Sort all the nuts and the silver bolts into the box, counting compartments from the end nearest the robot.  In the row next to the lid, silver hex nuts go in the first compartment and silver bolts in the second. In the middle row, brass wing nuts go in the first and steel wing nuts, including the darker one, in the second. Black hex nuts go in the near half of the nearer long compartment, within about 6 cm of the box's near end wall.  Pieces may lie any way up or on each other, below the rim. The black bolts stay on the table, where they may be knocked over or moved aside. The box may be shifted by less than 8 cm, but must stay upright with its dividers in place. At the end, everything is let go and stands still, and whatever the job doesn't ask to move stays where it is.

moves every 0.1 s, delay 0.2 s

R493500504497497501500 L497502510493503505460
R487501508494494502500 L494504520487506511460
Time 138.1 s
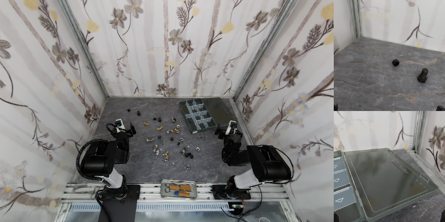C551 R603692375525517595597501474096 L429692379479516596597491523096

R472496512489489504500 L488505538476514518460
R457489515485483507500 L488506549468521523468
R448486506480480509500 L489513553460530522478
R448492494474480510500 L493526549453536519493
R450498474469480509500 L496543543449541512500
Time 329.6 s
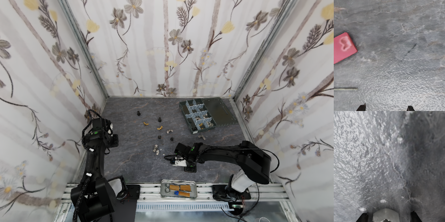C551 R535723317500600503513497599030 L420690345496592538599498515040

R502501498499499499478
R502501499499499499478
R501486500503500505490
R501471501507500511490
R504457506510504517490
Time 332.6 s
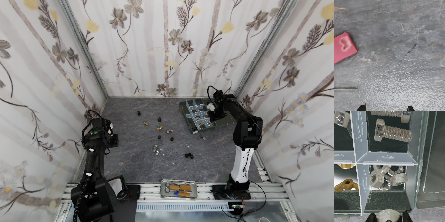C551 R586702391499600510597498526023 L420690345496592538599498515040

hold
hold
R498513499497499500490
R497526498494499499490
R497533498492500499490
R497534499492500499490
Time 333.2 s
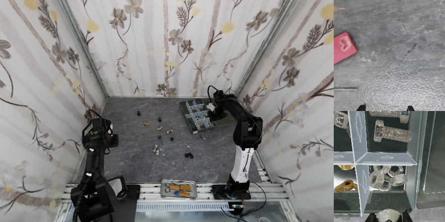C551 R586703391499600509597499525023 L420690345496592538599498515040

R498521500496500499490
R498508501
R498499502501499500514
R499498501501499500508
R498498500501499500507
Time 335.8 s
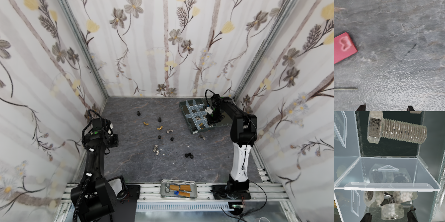C551 R585712390499600501597501524031 L420690345496592538599498515040

R487456494510502500511
R464474484505506499506
R446492474500510498500
R431506467497514497500
R427510465498517496500
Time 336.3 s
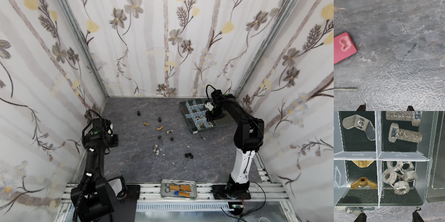C551 R575697387498599514597498525041 L420690345496592538599498515040

R429507467501520496500
R432504469504522496500
R432504471506524497500
R432507472507524497500
R430510475508525499500
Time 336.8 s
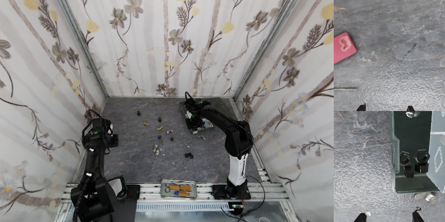C551 R543700373502599511599496516041 L420690345496592538599498515040

R428516478509525500500
R429522478509527501500
R429523478510528502500
R432521480511528505500
R436519482511527507500
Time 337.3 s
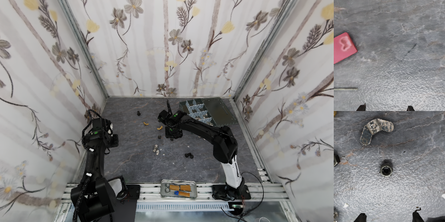C551 R510701358502598520600498497041 L420690345496592538599498515040

R454517490510524506500
R468515497508521505500
R486514505506516502500
R496512511505512500500
R501512513505509498500
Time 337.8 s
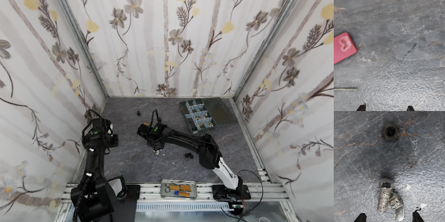C551 R485705347497596529597510476041 L420690345496592538599498515040

R501512512504506497500
R501512512504505497500
R502511509503503497500
R503507506502502498500
R502502505
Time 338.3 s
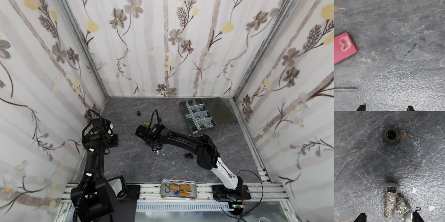C551 R485707349500595531595510471041 L420690345496592538599498515040

R501500504
R500500502
hold
hold
hold
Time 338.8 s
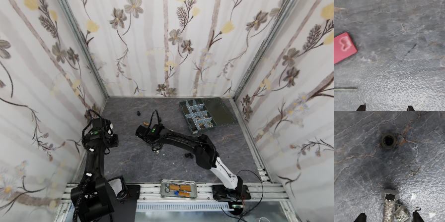C551 R485708351501594533595509469041 L420690345496592538599498515040

R500513501498500498500
R499526503497500495500
R499535503496500494500
R500537502496500493500
R501529499497500494500
R499519499498499497500
R499508499
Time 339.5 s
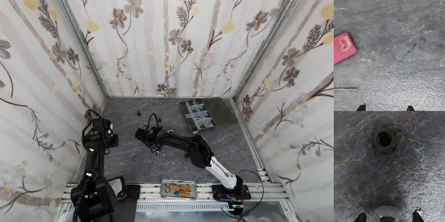C551 R485719352508595530595502468041 L420690345496592538599498515040

R499502499
hold
hold
hold
R500501499499500499460
R500500499499500499460
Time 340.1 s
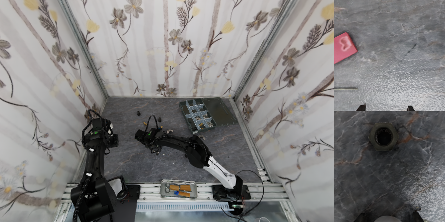C551 R485722352509595529595501468041 L420690345496592538599498515040

R500501498499500499474
R502500498499500499474
R502500498499500499474
R502500498
R501500498
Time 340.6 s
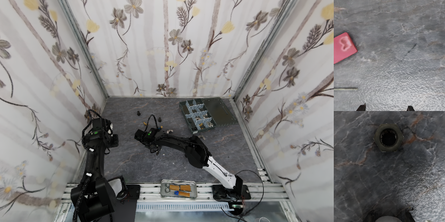C551 R484722352509595529595501468027 L420690345496592538599498515040

hold
hold
hold
R499486498501499503490
R498472497502499506490
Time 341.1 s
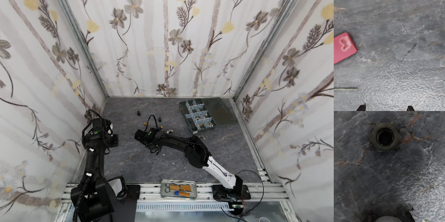C551 R485722352510595529595500468027 L420690345496592538599498515040

R504458501503501508490
R509444505504502510490
R526442520505508509490
R544446535506514507490
R562457547505519505490
R571466551505522503490
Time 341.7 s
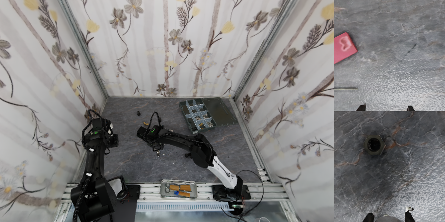C551 R490713353508595529594503465027 L420690345496592538599498515040

R572469550506523503490
R569467547508523503490
R568466546509523503490
R569467547510523503490
R572472548510524502490
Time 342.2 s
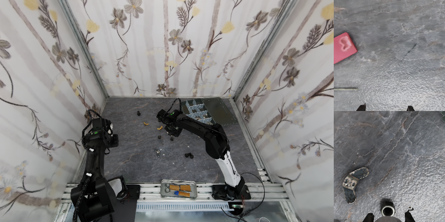C551 R519707372517595526579503439027 L420690345496592538599498515040

R574476548510525502490
R573480547510524501490
R572482548511524501490
R569485551512523501490
R569490553513523500490
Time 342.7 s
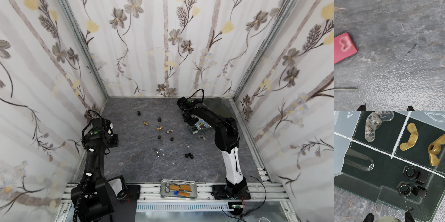C551 R550703389524594523555507417027 L420690345496592538599498515040

R565499550511522499490
R562502547511520498490
R546499538510515498490
R534494529510511498490
R518490519509506499490
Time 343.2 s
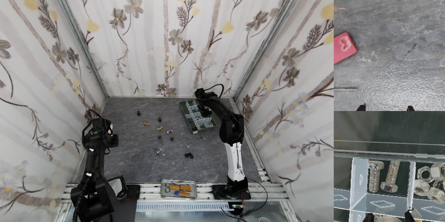C551 R578703406531592523528515405027 L420690345496592538599498515040

R508489513507504499490
R502490511507502499490
R501490510506502498490
R501492507505501498490
R502492507505501498490
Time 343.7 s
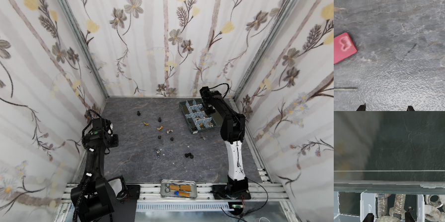C551 R584703410532591525522518404027 L420690345496592538599498515040

R502493506505501498490
R501494505504501499490
R500495503
R500496501
R499496500
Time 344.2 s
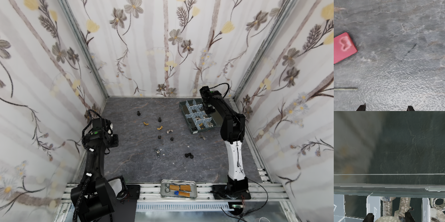C551 R585703412534590527521521404027 L420690345496592538599498515040

R499497500
R499497499
R499497499
R499497499
R499497499
R499497499
R499497499
R499498499
R500497499
R500498499
R500497500
R500497500
R500498500
hold
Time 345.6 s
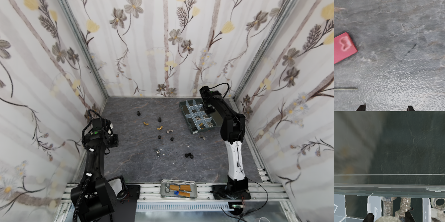C551 R585702412535590528521521405027 L420690345496592538599498515040

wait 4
R500511500498500500490
R500521500495500499490
R500530500494500499490
R500539500492500498490
R500545501491500498490
R500547501491500498490
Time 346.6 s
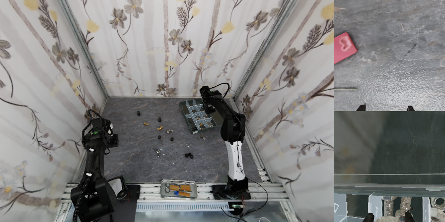C551 R585703412535590527521521404027 L420690345496592538599498515040

R500536501493500499490
R500524502496500499490
R500516503497500500514
R500516502497500500508
R500516502497500500507
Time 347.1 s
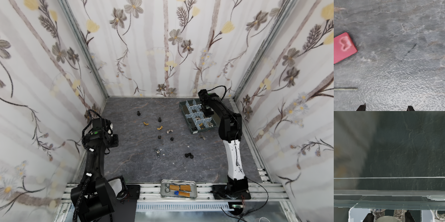C551 R585711412536591522521515403027 L420690345496592538599498515040

R500519500496500499500
R500519499496500499500
R500515498496500499500
R501508498
hold
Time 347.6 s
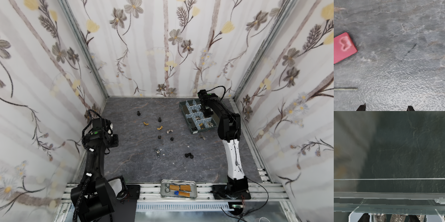C551 R585714413536591521521514403035 L420690345496592538599498515040

R500497499
R500498499
R500498499
hold
hold
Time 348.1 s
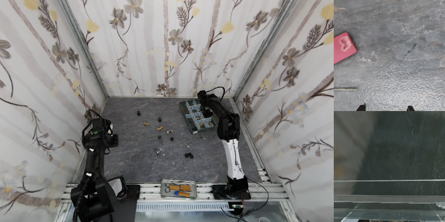C551 R585715412536591520521513403035 L420690345496592538599498515040

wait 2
R500485500503500501500
R500471500506500501500
R499454499509499502500
R498438499513499503500
R487440491510493503500
R476452483505488503500
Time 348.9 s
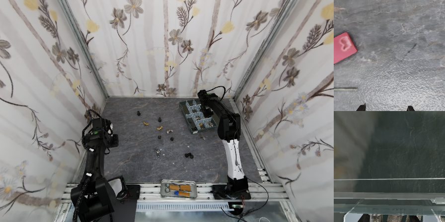C551 R585711412536591521521515403035 L420690345496592538599498515040

R456476468497477502500
R440493457490468502500
R431501450488462503500
R428498451489459504500
R429495450491458505500
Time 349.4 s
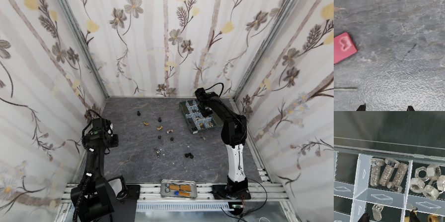C551 R569700400528592526546511412035 L420690345496592538599498515040

R430494451492458506500
R430496450493457507500
R429499450493456507500
R429501449493456507500
R429502450494456507500
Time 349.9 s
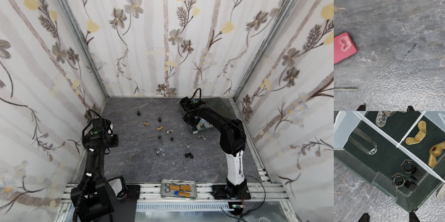C551 R541701379512597523585503447035 L420690345496592538599498515040

R430503448494455508500
R430503448495455508500
R430504447495455509500
R429506447495456509500
R433508451496459509500
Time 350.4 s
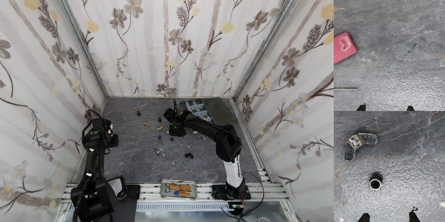C551 R515704362497598517600504494035 L420690345496592538599498515040

R436511456496461509500
R449510467496470508500
R460507476497477507500
R475503487498486506500
R485501494498491506500
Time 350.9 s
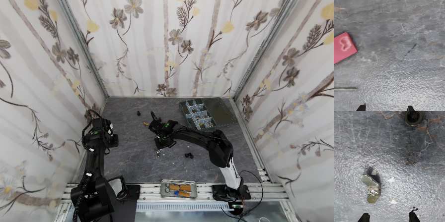C551 R493707345485598509591510540035 L420690345496592538599498515040

R490501497498495505500
R491501498498496504500
R492501498498497504500
R492501498498497504500
R493501499498498503500
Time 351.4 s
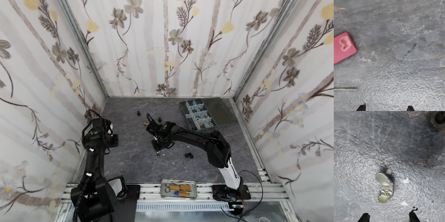C551 R489707343482598508587512547035 L420690345496592538599498515040

R495502499
R498502500
hold
hold
hold
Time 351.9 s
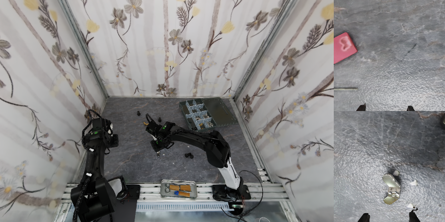C551 R487708342479598505586516549035 L420690345496592538599498515040

hold
R502506499500500499500
R503512498499500497500
R504520497498500496494
R506526496496501494494
R506531497496501493500
R504534498496501492500
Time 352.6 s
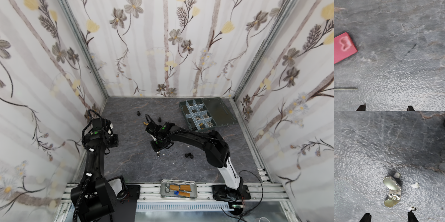C551 R487710342480598505586515549031 L420690345496592538599498515040

R502530499496501494500
R500525501497501495500
R500512500499501497500
R500504500
hold
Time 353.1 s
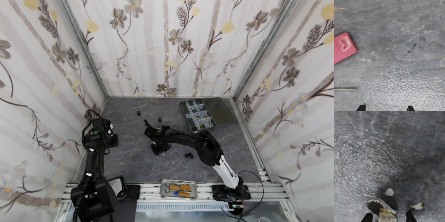C551 R488723342488599499587511548029 L420690345496592538599498515040

hold
R502500499
R502500499
R502500499
R502500499
R502500499
R502500499
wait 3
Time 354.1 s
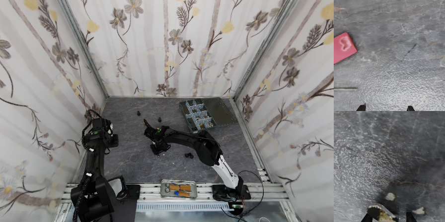C551 R488723342488599499587511548029 L420690345496592538599498515040

hold
hold
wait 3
R500500501500500500471
R500500501500500500471
R500500501500500500481
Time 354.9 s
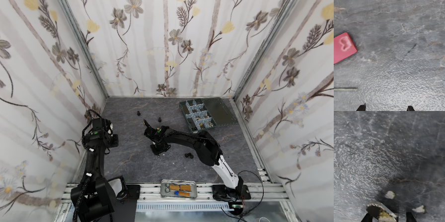C551 R488723341489599499587510548025 L420690345496592538599498515040

R500500500500500500481
R500500500500499500481
R500487501501500503490
R500474501503500505490
R506464506504500507490
R512454511504501508490
R529452528504503507490
R545457544504504506490
R561466555503506503490
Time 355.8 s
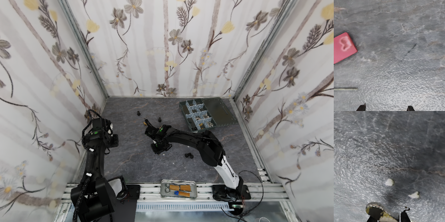C551 R489714343484599502587513548020 L420690345496592538599498515040

R567472555502506502490
R563473550502504503490
R560471546503502503490
R559471546504502504490
R559471547504502504490
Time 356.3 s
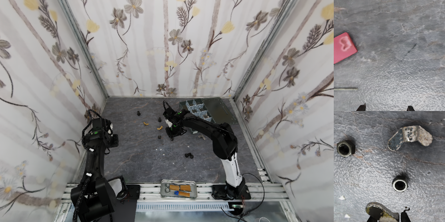C551 R513707365484599507592512536020 L420690345496592538599498515040

R557472551506502505490
R556474553506501505490
R556485552506501504490
R557496552504500503490
R553508546502499502490
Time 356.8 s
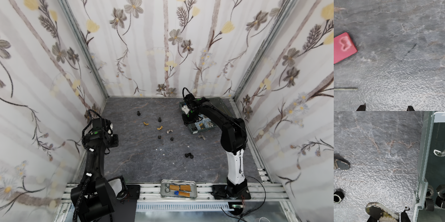C551 R539699386483598514595512527020 L420690345496592538599498515040

R548512543501498502490
R535508531501497502490
R523502523502496502490
R509498511502496502490
R501497504501496503490
